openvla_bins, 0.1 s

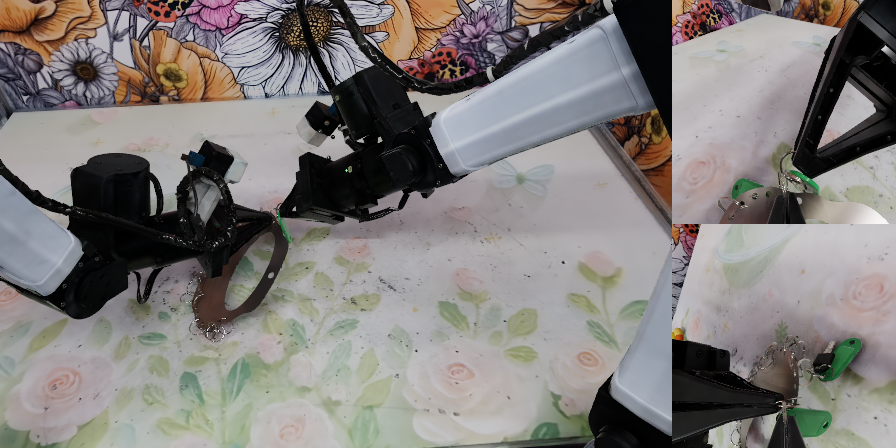R -60 -19 619, -74 28 62, 67 16 73, 1. L -98 -3 628, 79 -17 58, 57 55 -61, 2. Camera 512, -2 -71 -71

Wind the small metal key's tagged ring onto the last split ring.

128 128 128 121 126 124 0 128 128 128 128 128 128 0
